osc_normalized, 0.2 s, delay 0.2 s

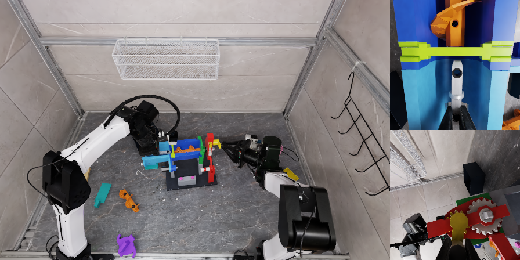R 384 -192 188, 58 80 -17, -25 -2 -97, 16. L 373 83 159, 10 -24 -96, -99 -14 -7, 10. Camera -115 -77 873, 65 1 -76, 1 -100 0

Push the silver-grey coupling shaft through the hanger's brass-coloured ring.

[0.000, 0.000, 0.000, 0.000, 0.000, 0.000, 0.72, 0.001, -0.020, -0.015, -0.001, 0.003, 0.004, 1.00]
